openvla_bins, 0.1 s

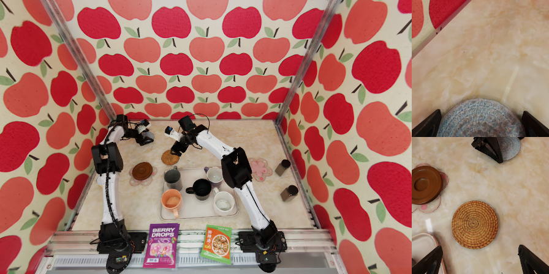R -166 56 948, -62 35 70, 35 -68 65, 91. L -366 -9 1111, 65 10 75, 49 70 -52, 92. Camera 868, 1 -64 -77

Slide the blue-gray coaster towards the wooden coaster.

118 130 133 131 123 127 254 122 128 128 128 125 125 255
